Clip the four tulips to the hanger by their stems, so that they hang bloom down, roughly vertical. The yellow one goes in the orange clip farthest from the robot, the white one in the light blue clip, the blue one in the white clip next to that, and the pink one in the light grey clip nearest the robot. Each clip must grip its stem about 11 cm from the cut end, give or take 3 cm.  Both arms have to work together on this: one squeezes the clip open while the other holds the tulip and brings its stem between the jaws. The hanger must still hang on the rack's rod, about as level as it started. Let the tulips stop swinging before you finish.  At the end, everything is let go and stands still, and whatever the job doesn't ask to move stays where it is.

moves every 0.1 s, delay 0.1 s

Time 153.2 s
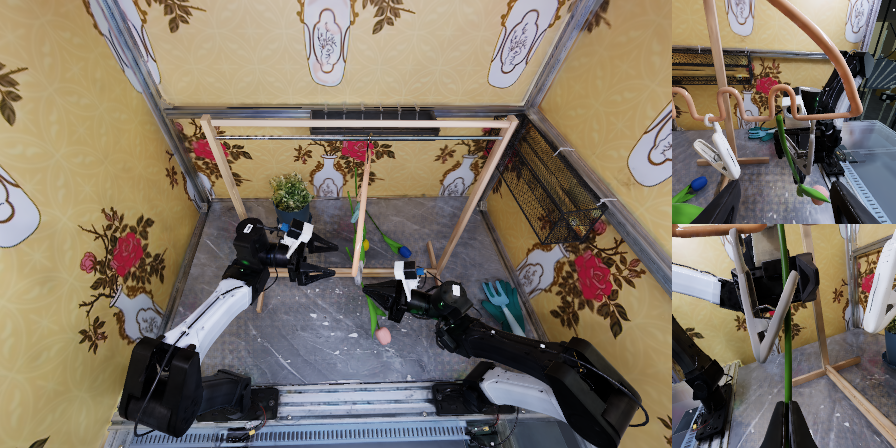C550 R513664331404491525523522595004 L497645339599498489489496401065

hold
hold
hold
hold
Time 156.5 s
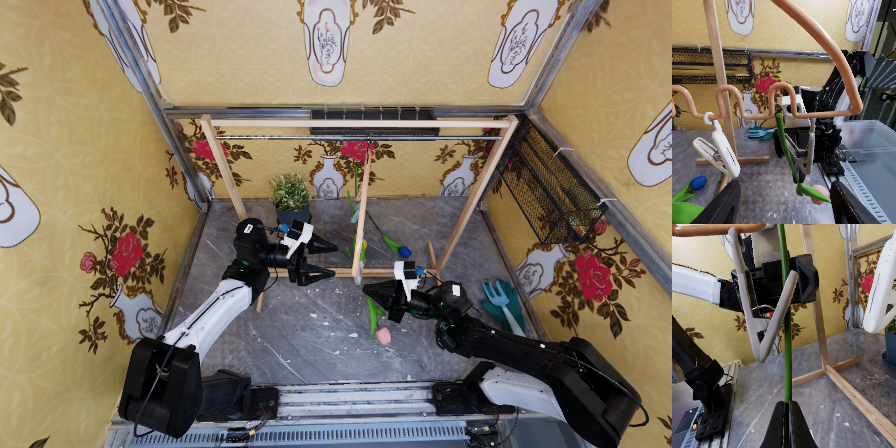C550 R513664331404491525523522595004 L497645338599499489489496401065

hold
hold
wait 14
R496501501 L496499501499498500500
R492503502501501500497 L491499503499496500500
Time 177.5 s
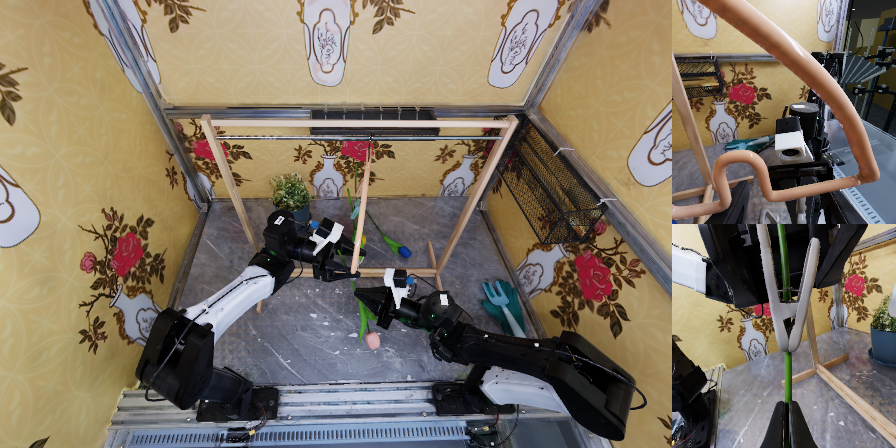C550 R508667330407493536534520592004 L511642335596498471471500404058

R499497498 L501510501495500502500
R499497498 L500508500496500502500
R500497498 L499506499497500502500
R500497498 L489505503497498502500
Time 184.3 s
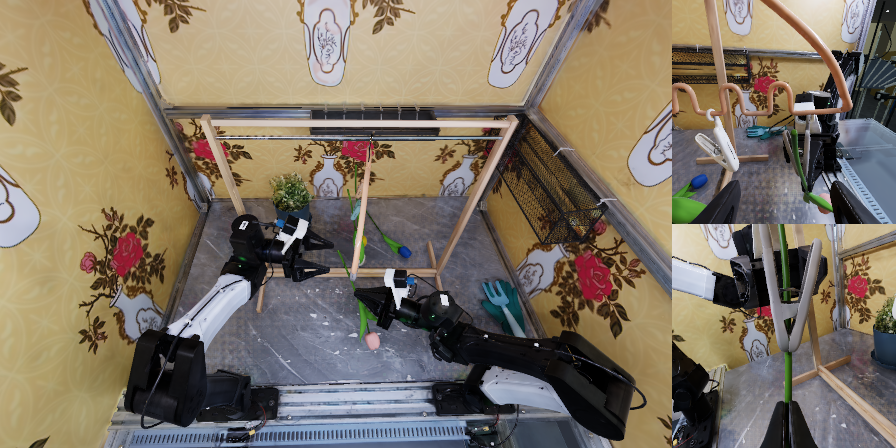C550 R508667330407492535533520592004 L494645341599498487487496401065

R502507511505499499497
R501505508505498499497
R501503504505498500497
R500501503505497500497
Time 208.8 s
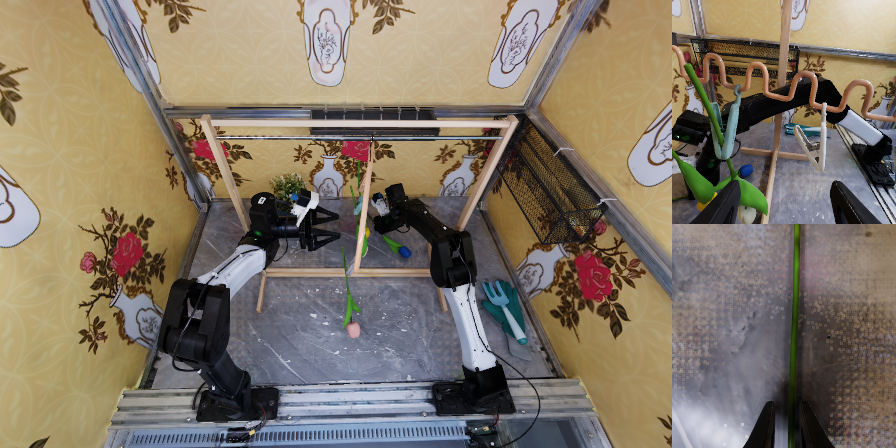C550 R537725427471587540589509544018 L498650368600500505505491400065

R503511497499499497500
R503511496499499497500
R503510496499499497483
R502508497499500498483
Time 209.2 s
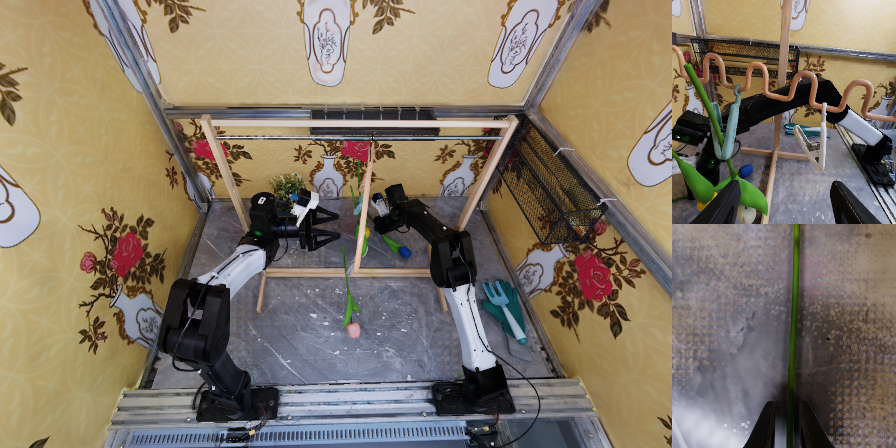C550 R538726428472587541589507545005 L498650368600500505505491400065

R501508495497500499495
R501508494497500499500
R501508494497500499500
R501508494497500499500
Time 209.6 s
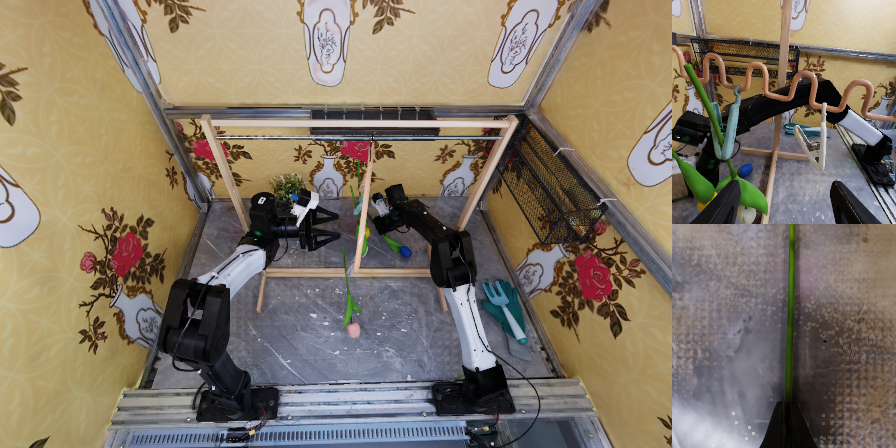C550 R538726428472587541589507545004 L498650368600500505505491400065

R501498494497500499497
R501488495497500499497
R501466495497500499497
R501444497
R500449501
R501465502
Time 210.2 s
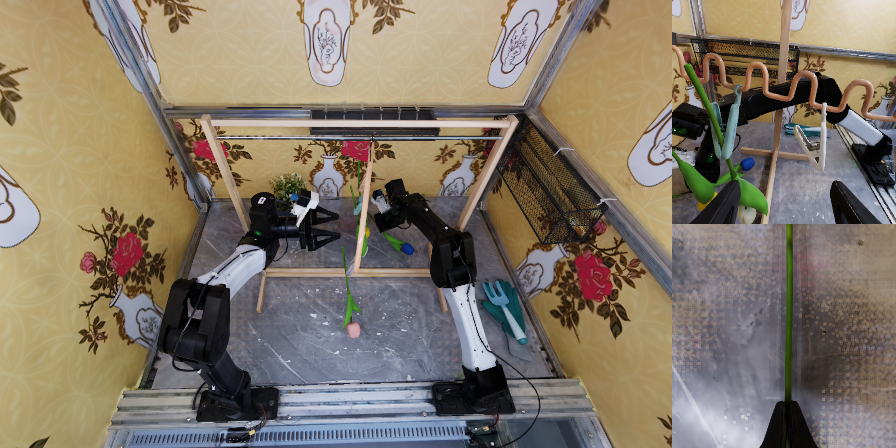C550 R538717427473588539589507545004 L498650368600500505505492400065

R502490497
R502495498
R501492503
R500491505
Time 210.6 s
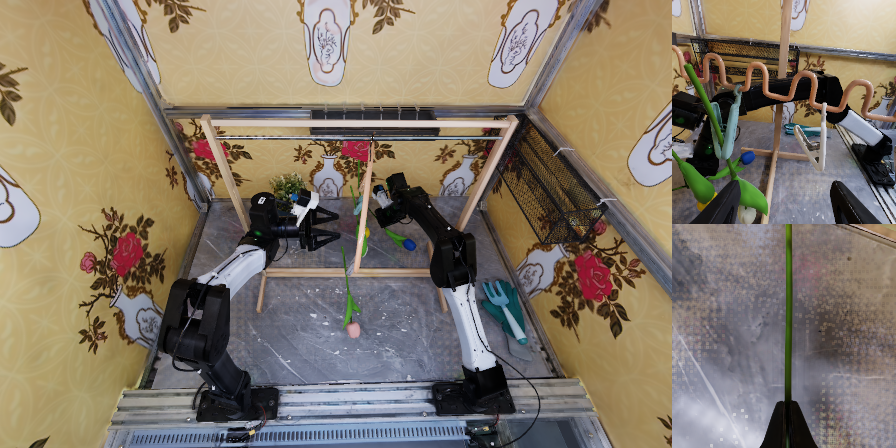C550 R538714425474589537589508545004 L498650368600500505505492400065

R500490506503500501497
R500491506503500501497
R500494505
R501498503
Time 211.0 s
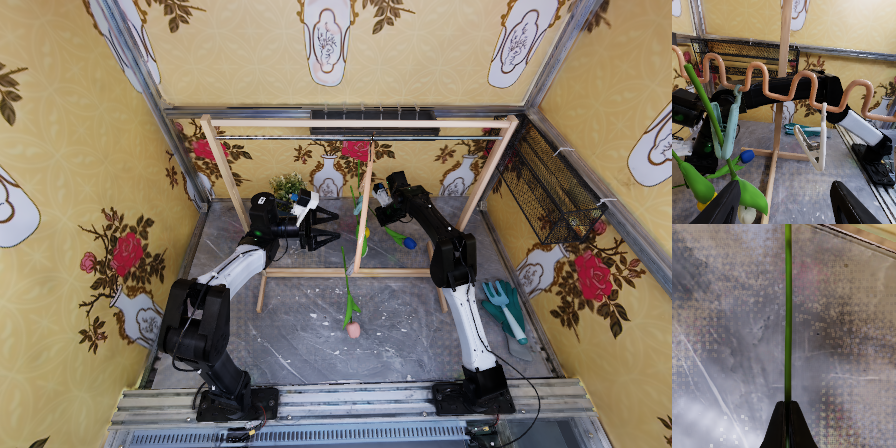C550 R538712426474589538589507545004 L498650368600500505505492400065

hold
R501503500
R500503500
R500502500
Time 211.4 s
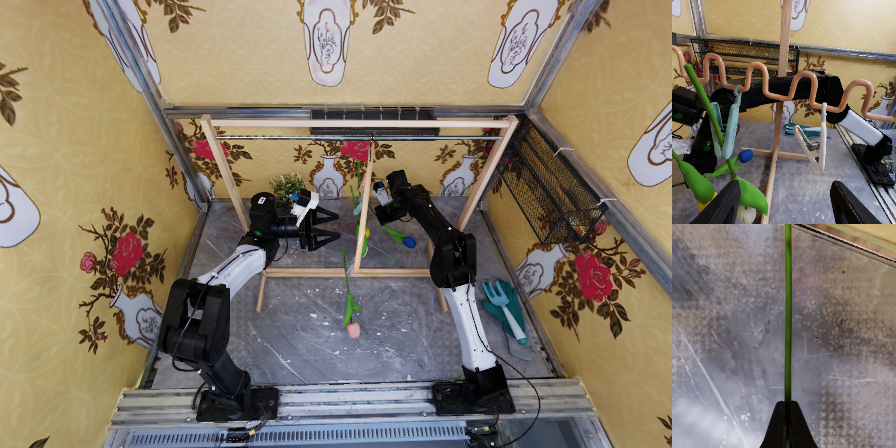C550 R538711427473588539589507545004 L498650368600500505505492400065

hold
hold
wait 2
R503490500503500504497
R506481500505499507497
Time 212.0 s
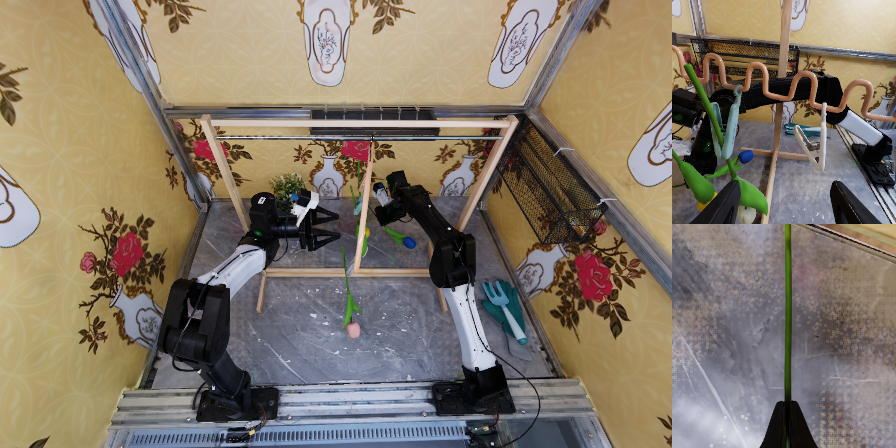C550 R537712427473588538589507545004 L498650368600500505505492400065

R507471493507499508497
R509450492511500509497
R507435488515500509497
R503431486516500510497
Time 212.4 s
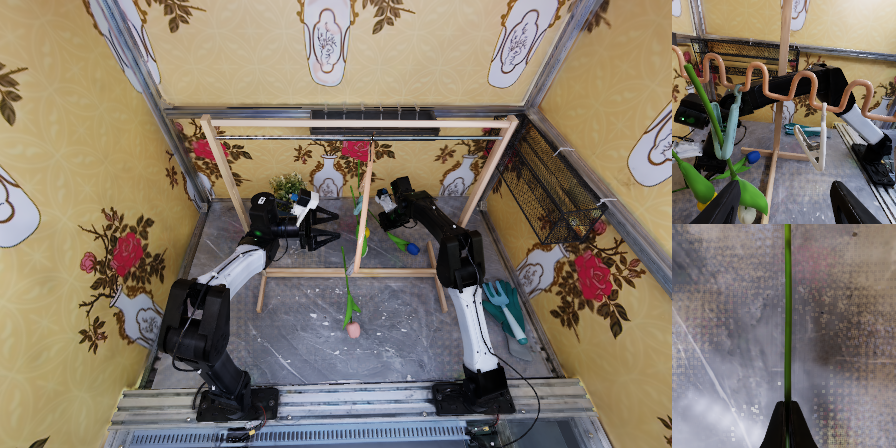C550 R540713421470588536589512545004 L498650368600500505505492400065

R501440479515500509497
R501452474513501508497
R502461470511502508497
R501464468512502508497
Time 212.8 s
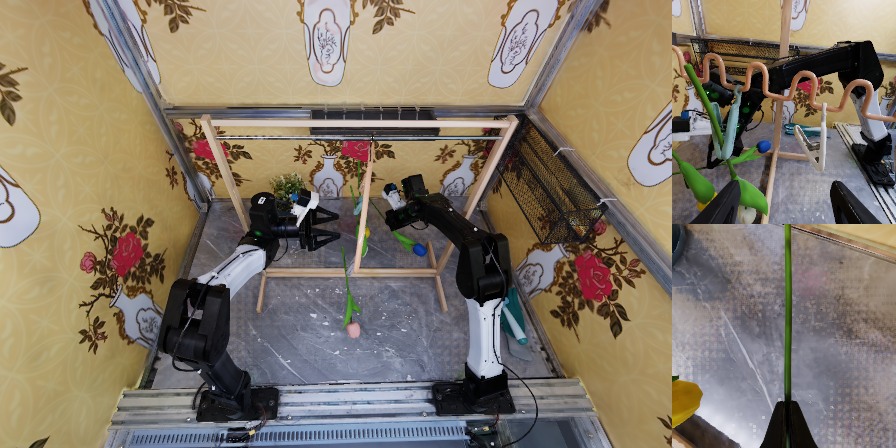C550 R542700412465583544588512547004 L498650368600500505505492400065

R499464468513502509497
R498464467514502509497
R497465468516502511497
R494468468517501512497
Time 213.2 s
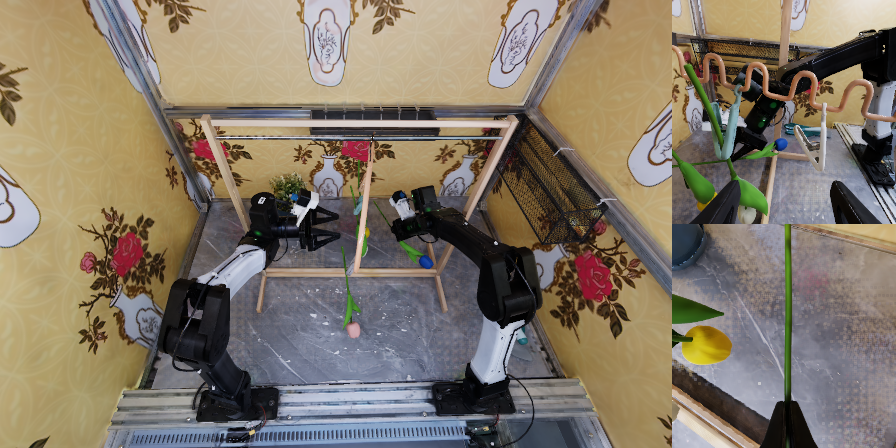C550 R544695400463578550588513545004 L498650368600500505505492400065

R491470469518499513497
R489469472519498515497
R489468477521495518497
R489467480523492520497
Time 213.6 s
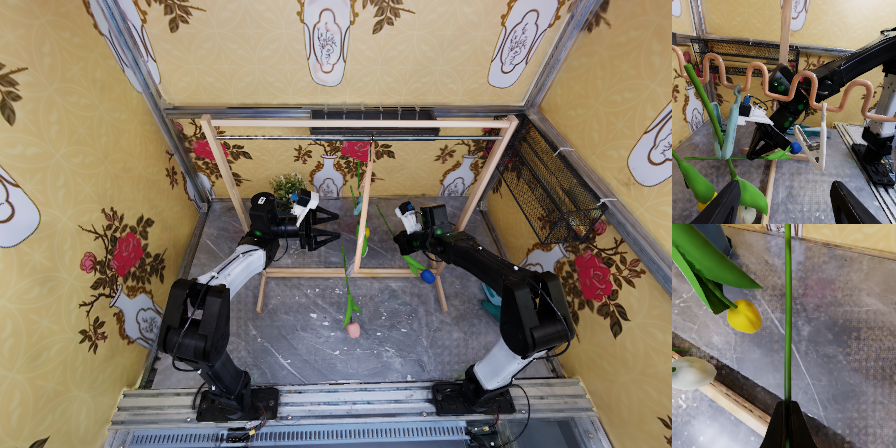C550 R544692388456568558587516547004 L498650368600500505505492400065

R494474478521487521497
R498480473520483521497
R499487467518482519497
R494489461518481517497
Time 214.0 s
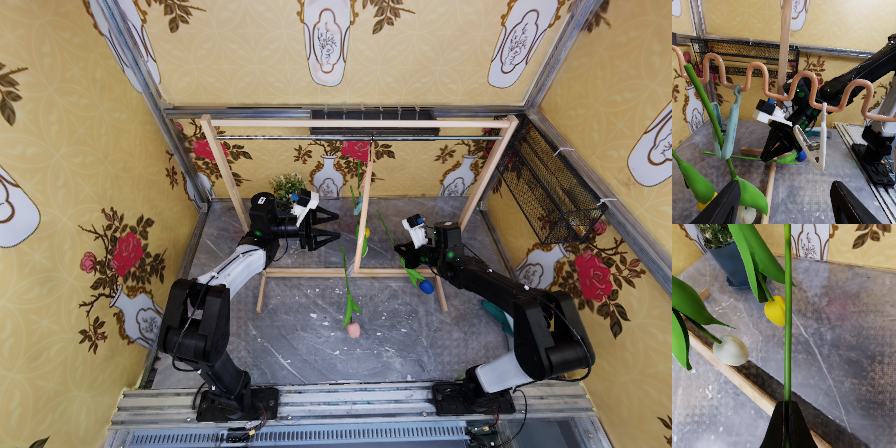C550 R544692379439552560578524558004 L498650368600500505505492400065

R488487463517481514497
R479480467520481514497
R472474470523481515497
R463468475525482516497
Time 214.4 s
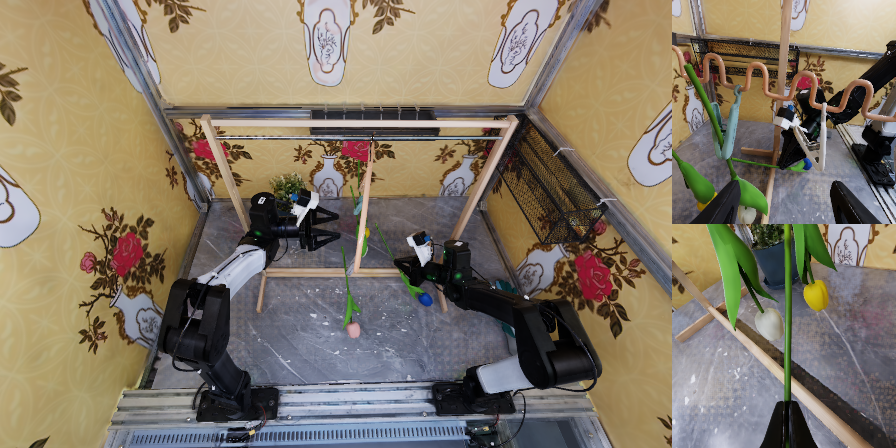C550 R541694368425537554565527571004 L498650368600500505505492400065

R457464479524482516497
R466467486519487513497
R469465488518489513497
R472466488516491513497
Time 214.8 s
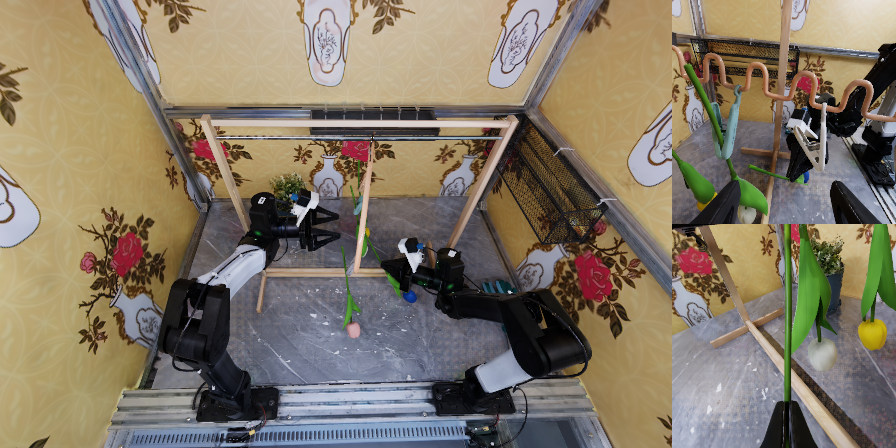C550 R530688364413519546549520585004 L498650368600500505505492400065

R471470487515491513497
R481475490511494510497
R485474491511495510497
R487474492510496509497
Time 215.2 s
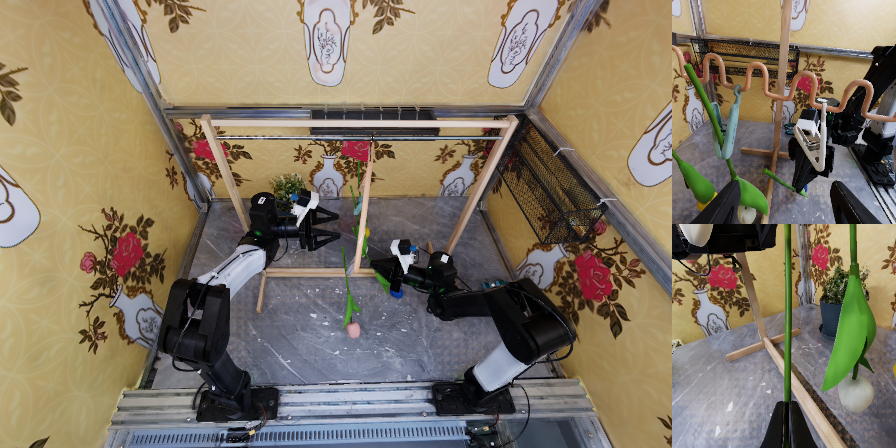C550 R521684361408507539540515590004 L498650368600500505505492400065

R485476491509495509497
R487478492508496508497
R490479494507497508497
R492481494507498507497
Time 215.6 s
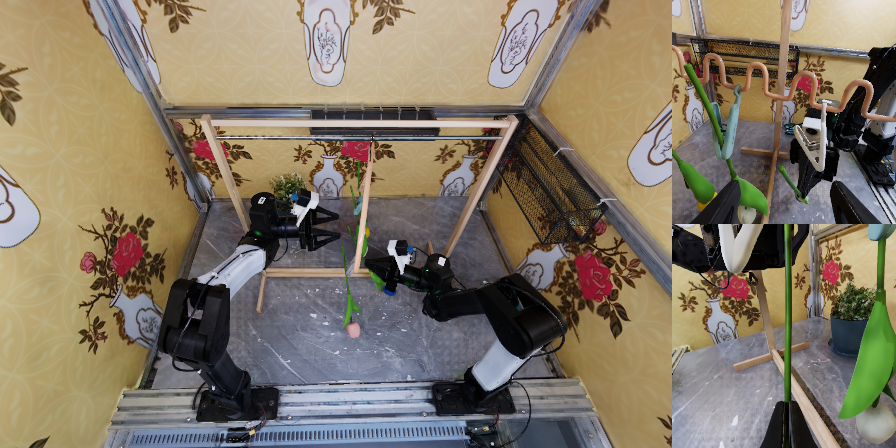C550 R517680360406499535535512593004 L498650368600500505505492400065

R492482494506498506497
R492482494506498506497
R493483495506498506497
R496486496504499505497
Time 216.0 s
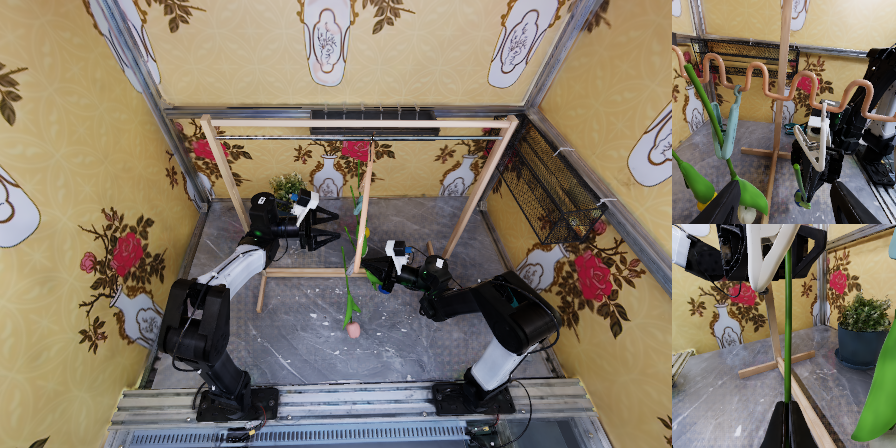C550 R514678358405495532531510594004 L498650368600500505505492400065

R498488497503500504497
R499488497503500504497
R500489497503500504497
R500490498502500503497
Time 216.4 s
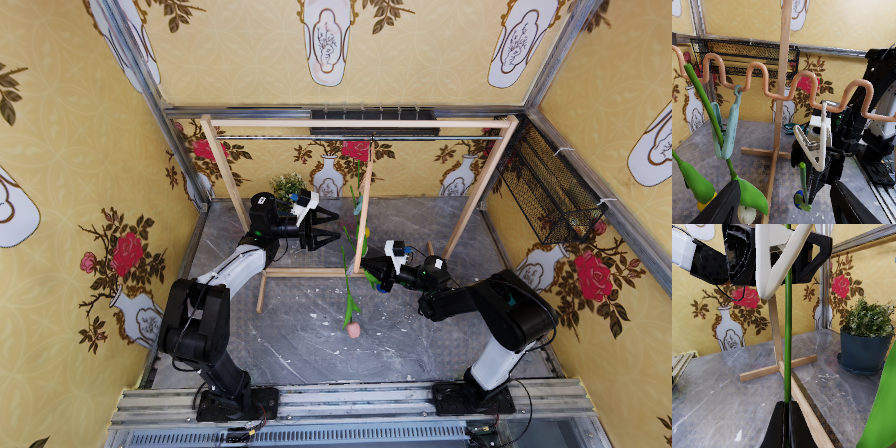C550 R514677358405493531530509595004 L498650368600500505505492400065

R500491498502500503497
R500492498
R500493498
R501496499
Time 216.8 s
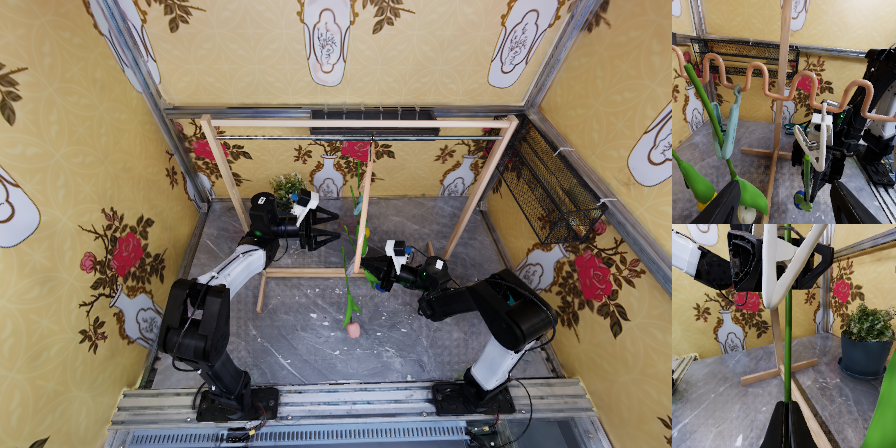C550 R513676358405491531530508595004 L498650368600500505505492400065

R501497500
hold
hold
hold
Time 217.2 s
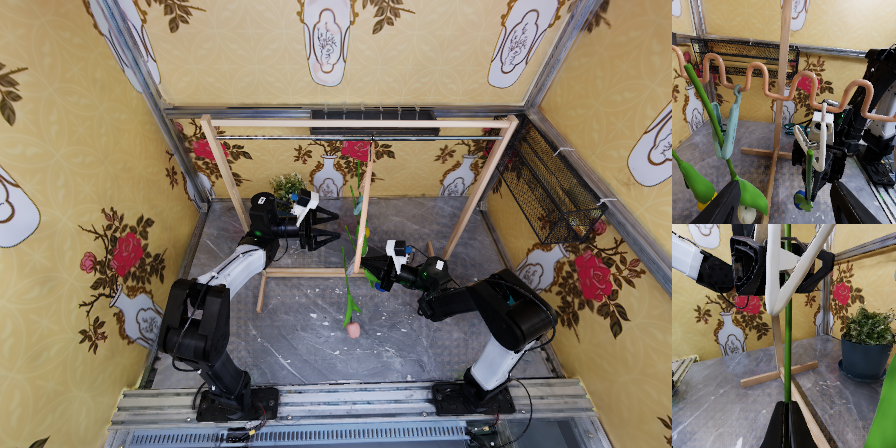C550 R513675358405490531530508595004 L498650368600500505505492400065

R502499498 L509497497499505500500
R504499497 L519495493499510500500
R503500497 L528493490498514500500
R503502498 L531499490496517501500
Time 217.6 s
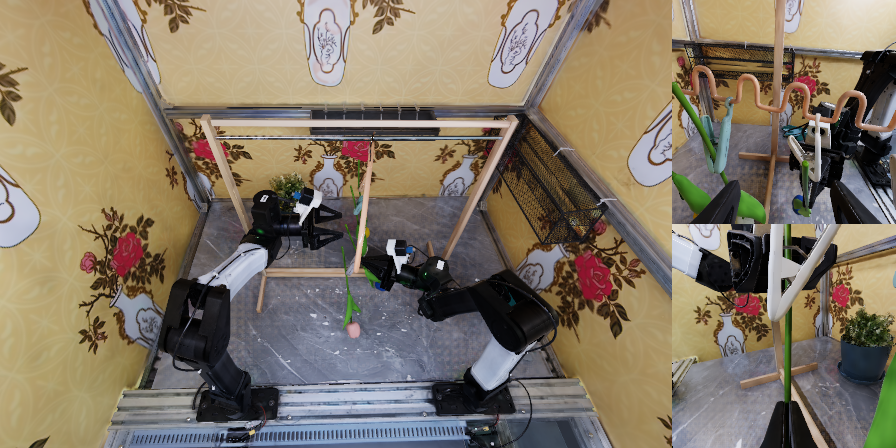C550 R513674357405489531530507595004 L502646367600499500500495400065

R503504498 L529508492493516502500
R503505498 L525512494492513503500
R503505498 L517512497493509503500
R502505498 L514511498494508502500
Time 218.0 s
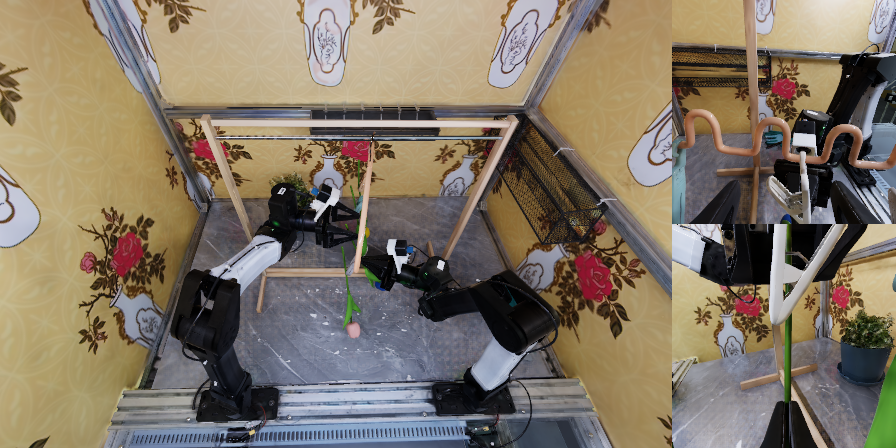C550 R514674357405489531530507595004 L511644363599499486486494401065

R502503498 L512511499495507502500
R501501498 L513512500496507502500
L512512499496506502500
L510511500497505501500
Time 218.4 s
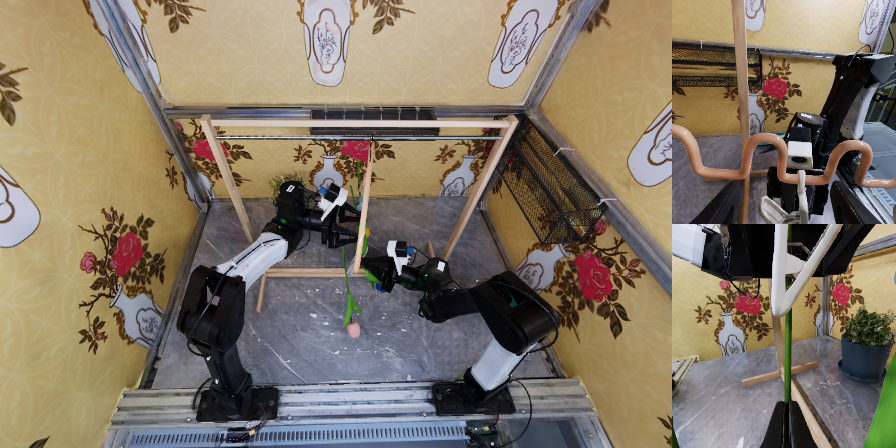C550 R514674357405490531530508595004 L515644362598500480480492402065

L506512501497504501486
L504511503497503501486
L503510504497502501492
L502508503497502501500
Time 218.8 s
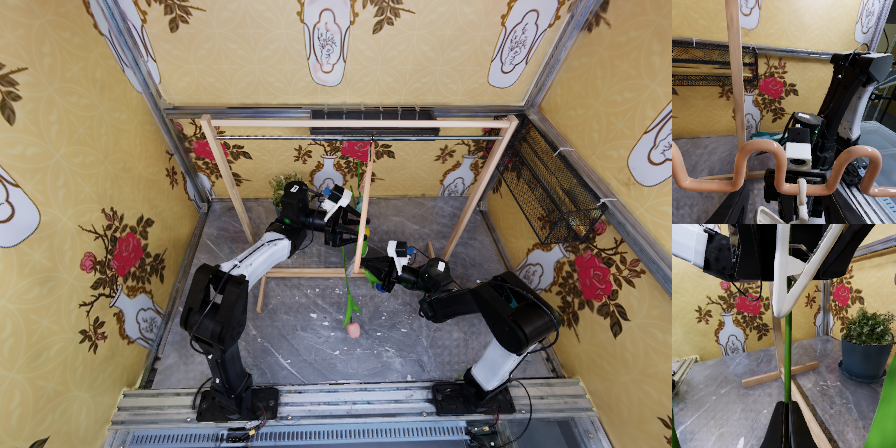C550 R514674357405490531530508595004 L516645361598500478478492403052

L502508503498502501500
L502508503498502501500
L502508502498502501492
L501506500498501501492
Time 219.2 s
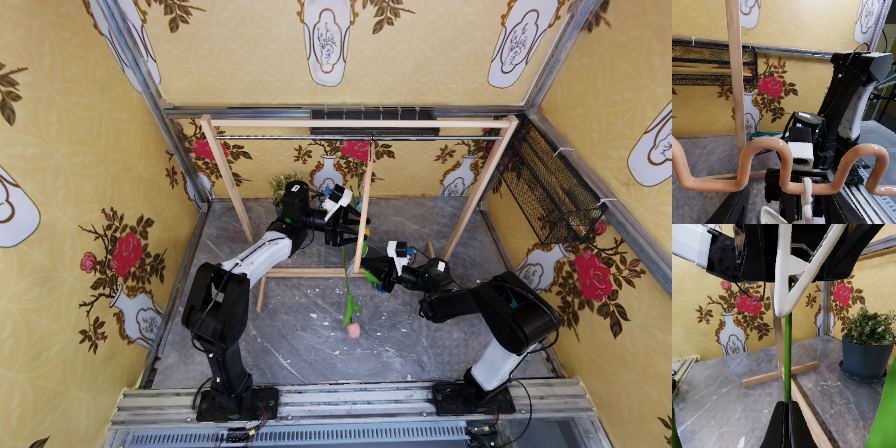C550 R514674356405490530530508595004 L517646362597500477477491403048

L500503498499501500486
L499501496499500500490
L499501495499500500485
L498503494499500500488
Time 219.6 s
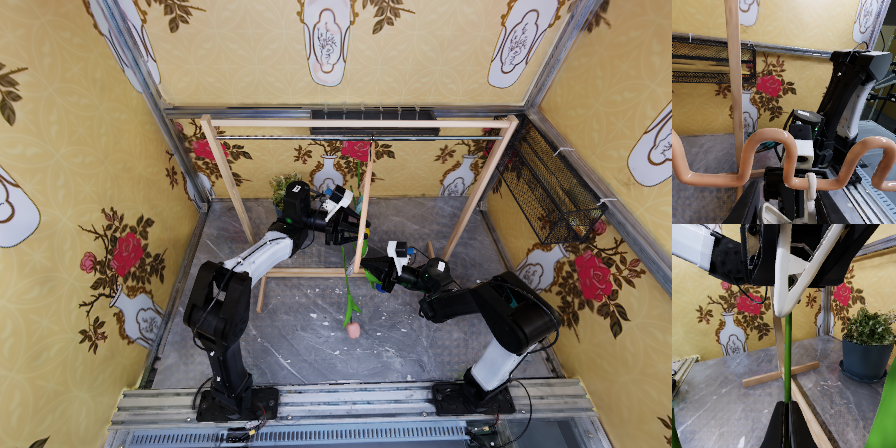C550 R514674356405490530530508595004 L517646362597500476476490403036

L498503495499499501481
L497505495497499501488
L498504495497499501493
L498504495
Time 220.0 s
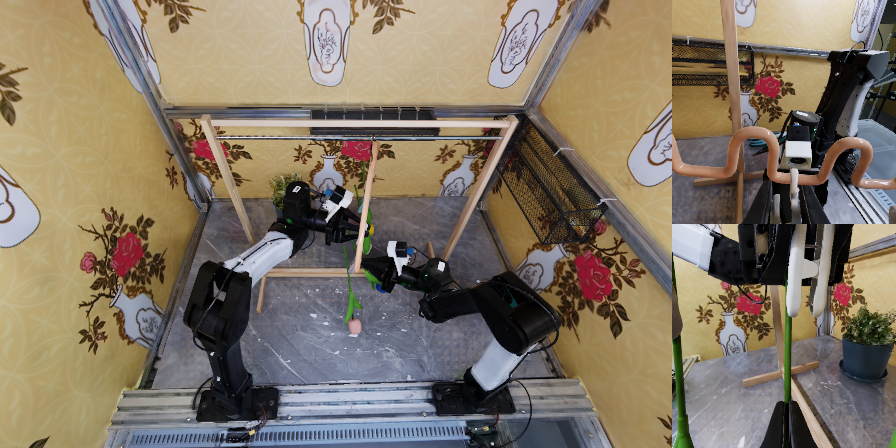C550 R514674356405490530530508595004 L517646361597500475475492403019

L497504495
L497504496
L498504496
L498504497
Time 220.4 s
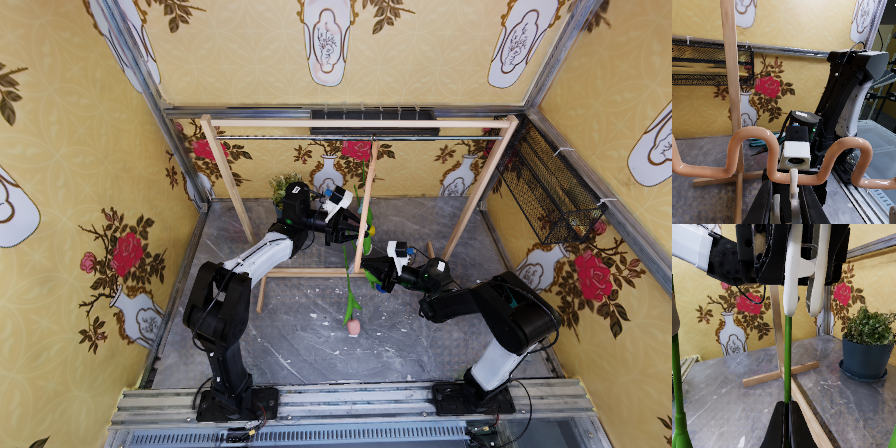C550 R514675356405490530530508595004 L517646361597500476476491403019

L499504498
L499504499
L500504500
L500505501
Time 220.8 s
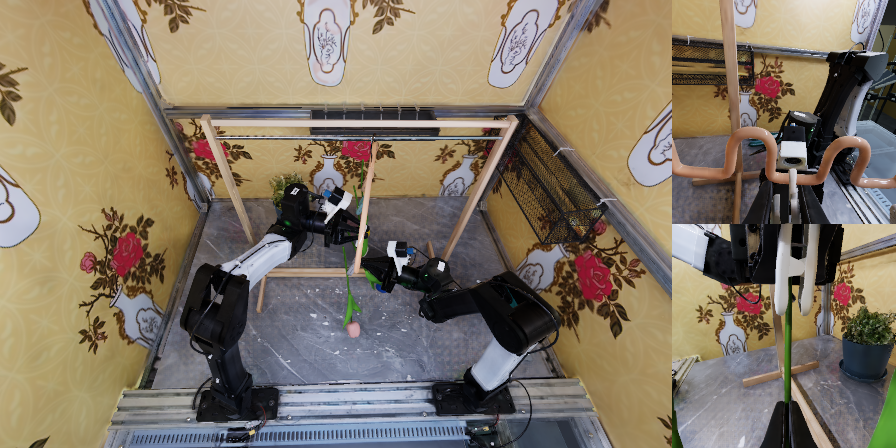C550 R514675356405490530530508595004 L517646360597500476476491403019

L500505501
L500504501
L500504501
L500504501
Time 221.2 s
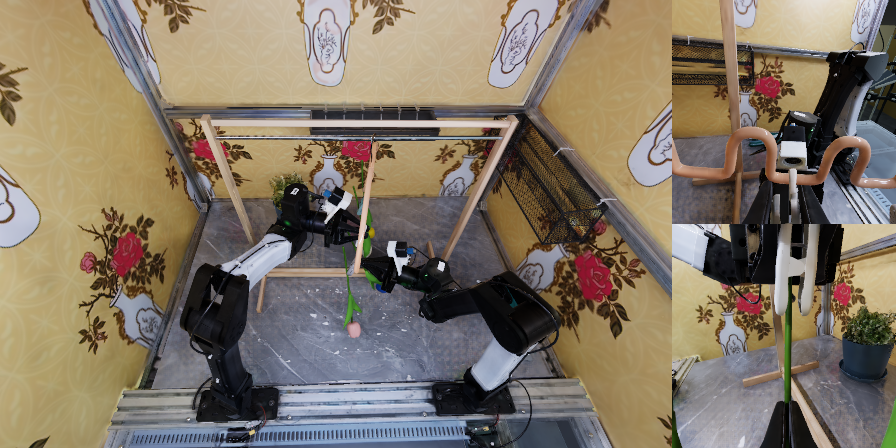C550 R514675356405490530530508595004 L516646360597500476476491403019

L500504501
L500504501
L500504500
L500504500
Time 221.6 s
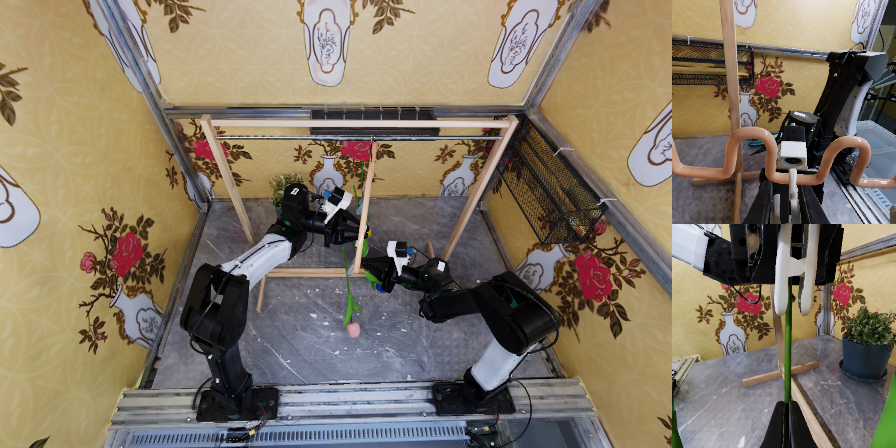C550 R514675356405490530530508595004 L516646360597500476476491403019

L500504501
L500504501
L500504501
L500504500
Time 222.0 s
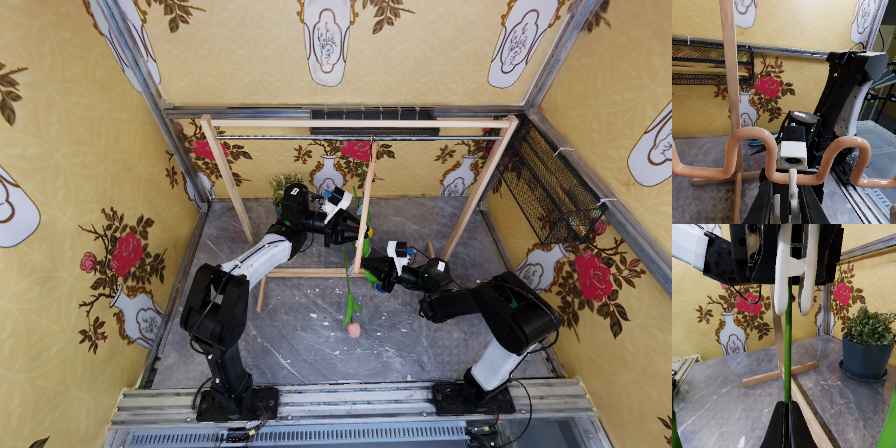C550 R514675356405490530530508595004 L516646360597500476476491403019

L500504500
L500503500
L500503500
L500503500
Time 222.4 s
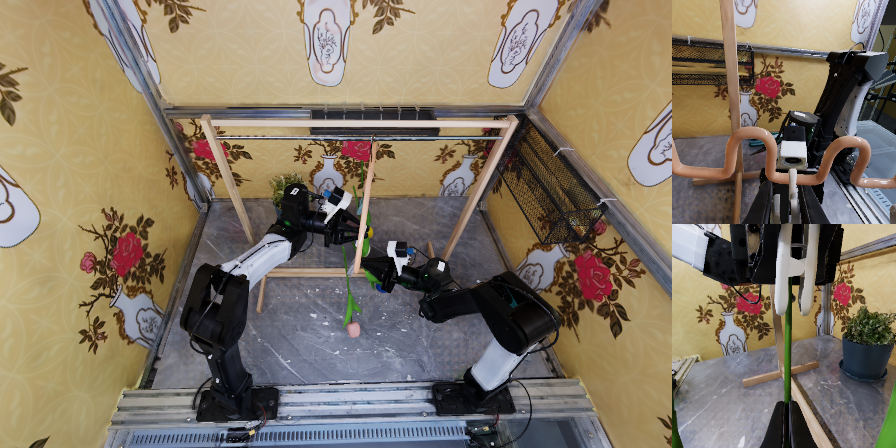C550 R514675356405490530530508595004 L516646360597500476476491403019

L500503500
L500503500
L500503500
L500503500
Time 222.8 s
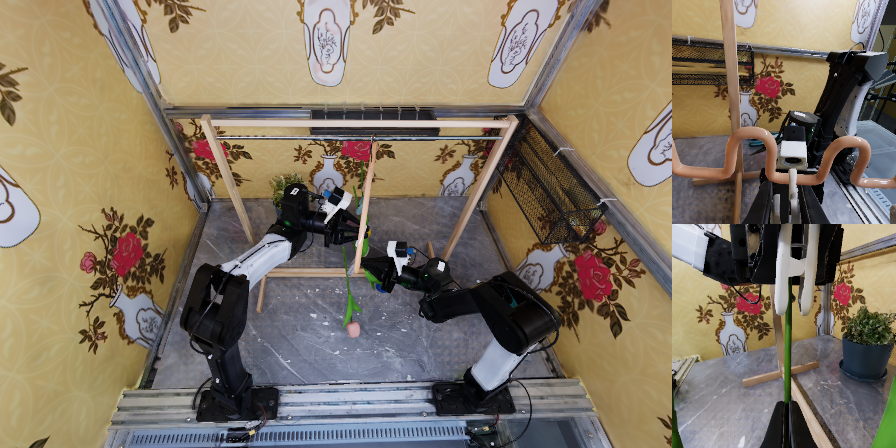C550 R514675356405490530530508595004 L516646360597500476476491403019

L500503500
L500503500
L500503500
L500503500
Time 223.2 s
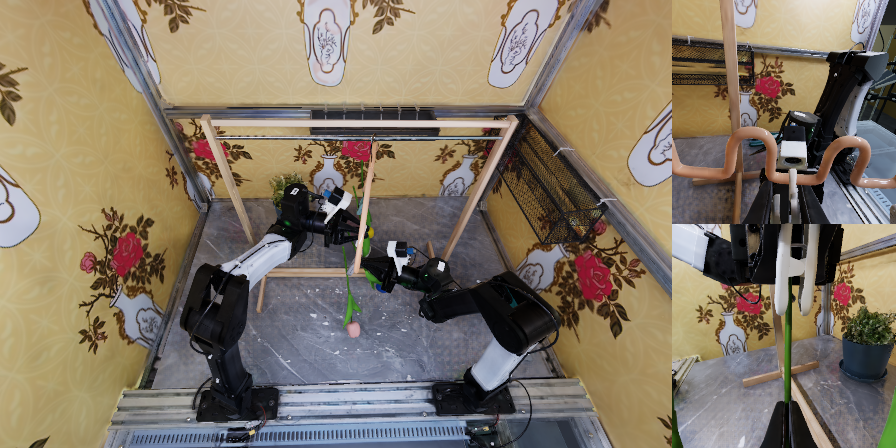C550 R514675356405490530530508595004 L516646360597500476476491403019

L500503500
L500503500
L500503500
L500503500
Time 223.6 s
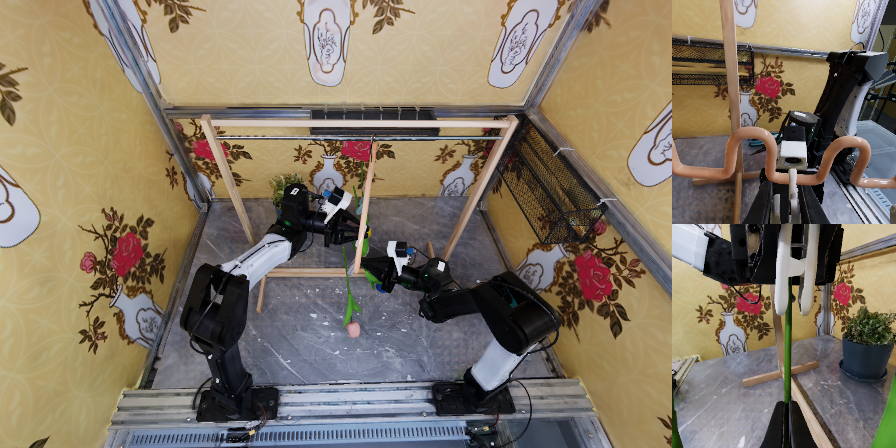C550 R514675356405490530530508595004 L516646360597500476476491403019

L501503500
L500503500
L500503500
L500503500
L500503500
L500503500
L500503500
L500503500
L500503500
L500503500
L500503500
L500503500
L500503500
L500503500
L500503500
L500503500
L500503500
L501503500
L500503500
L500503500
L500503500
L500503500
L500503500
L500503500
L500503500
L500503500
L500503500
L500503500
L500503500
L500503500
L500503500
L500503500
L500503500
L500503500
L500503500
R498500502 L500503500
R497499503 L500503500
R497495503 L500503500
R498490504 L501503500
R499485505 L500503500
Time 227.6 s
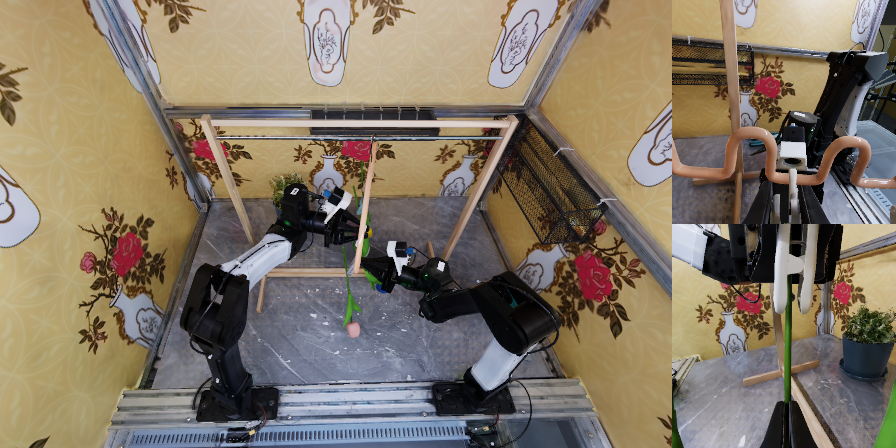C550 R514675356405491530530509595004 L516646360597500476476491403019

R499480505 L500503500
R498480504498500501497 L500503500
R498483504495500501497 L500503500
R498486503492500502497 L501503500
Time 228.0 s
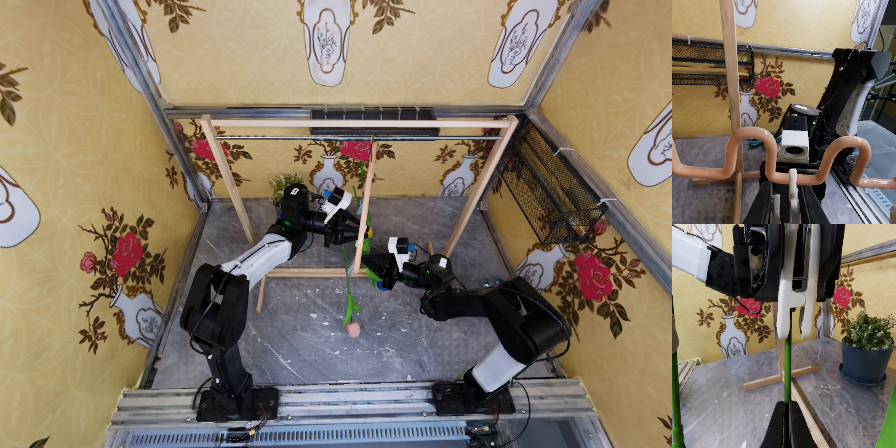C550 R514670356405490530530509595004 L516646360597500476476491403019

R497488503490500502497 L501503500
R497491504492500502497 L500503500
R498493505495501502497 L500503500
R498494506 L500503500
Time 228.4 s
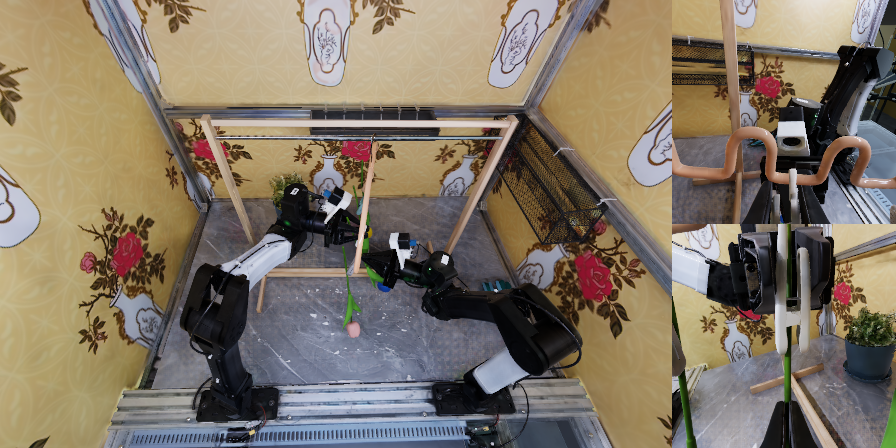C550 R514668356405491531529516594004 L516646360597500476476491403019

R498495505 L500503500
R498494505 L500503500
R498494505 L500503500
R498495504 L501503500
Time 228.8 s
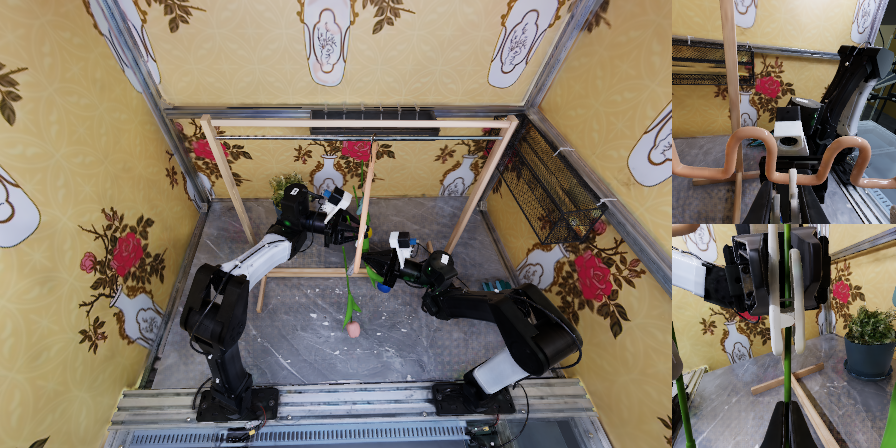C550 R514667357406491532530518594004 L516646360597500476476491403019

R498497503 L500503500
L500503500
L500503500
L500503500
